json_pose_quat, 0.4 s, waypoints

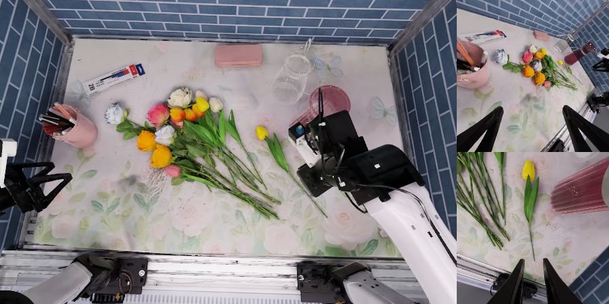R 262 -209 164, 18 0 -98, 56 -82 10, 29. L 236 380 196, 59 -59 -54, -35 -80 49, 92. Camera 146 -9 747, 26 0 -96, 3 -100 1
{"right": {"position": [0.262, -0.209, 0.164], "rotation": [0.025, 0.950, 0.299, 0.087], "gripper": 0.029}, "left": {"position": [0.236, 0.380, 0.196], "rotation": [0.310, 0.876, -0.071, 0.364], "gripper": 0.092}}

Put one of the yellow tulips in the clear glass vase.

{"right": {"position": [0.308, -0.178, 0.045], "rotation": [0.025, 0.948, 0.299, 0.104], "gripper": 0.028}}
